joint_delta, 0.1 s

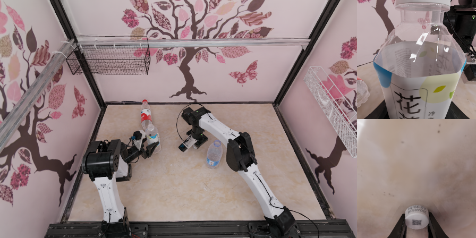R joints 35 152 142 -80 0 -95, 415 -19 15, 0 -1 -100, 78 63 -1, 29. L joints 5 117 29 84 52 2, 394 207 100, 68 -74 -4, -74 -68 2, 59. Camera -137 74 874, 65 0 -76, -1 -100 -1

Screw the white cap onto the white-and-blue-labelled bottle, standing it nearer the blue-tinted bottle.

R504440470479501503471 L498416501413498513460
